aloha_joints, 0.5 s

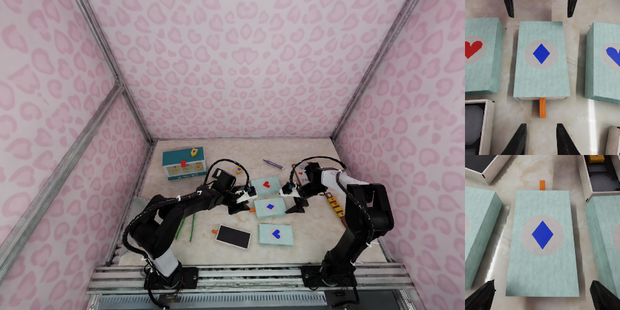R joints 2 103 62 -54 -44 -97, 288 -179 61, -8 69 -72, 99 12 0, 91. L joints -35 97 53 -12 33 38, 267 1 74, 6 -71 -70, -99 -10 2, 30. Camera -112 66 893, 64 0 -77, -1 -100 0
[-0.618, 1.691, 0.932, -0.211, 0.577, 0.664, 0.32, 0.028, 1.803, 1.089, -0.936, -0.766, -1.699, 0.99]

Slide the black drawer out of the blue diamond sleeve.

[-0.656, 1.741, 0.919, -0.139, 0.523, 0.633, 0.33, 0.028, 1.798, 1.081, -0.930, -0.778, -1.695, 1.00]
